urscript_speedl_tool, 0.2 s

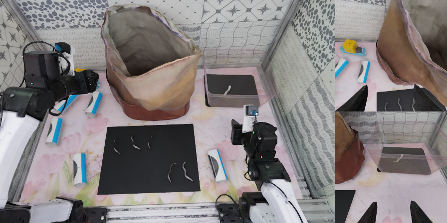R 251 670 382, -3 42 91, 100 -1 3, 44. L -281 498 459, 16 58 80, 98 -17 -7, 66. Camera 850, -2 84 54, 100 3 0

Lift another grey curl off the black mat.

speedl(in_tool([0.000, 0.000, 0.000, 0.00, 0.00, 0.00]), a=5) # right
rq_move(126) # right
speedl(in_tool([-0.232, -0.037, 0.117, 0.29, -0.50, -0.21]), a=5) # left
rq_move(62) # left
